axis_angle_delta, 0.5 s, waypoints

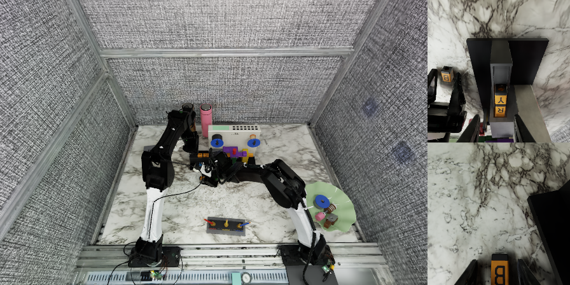R 348 120 13, 17 69 -71, 97 -24 0, 41. L 453 152 119, 1 -26 -96, 100 -1 1, 36. Camera -118 64 887, 63 0 -78, -1 -100 -1

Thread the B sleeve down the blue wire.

right position: 0.2 0.0 0.1; rotation: -0.31 -0.73 -0.61 0.1; gripper: 0.0
left position: 0.0 0.0 0.0; rotation: 0.22 -0.04 -0.97 0.1; gripper: 3.6
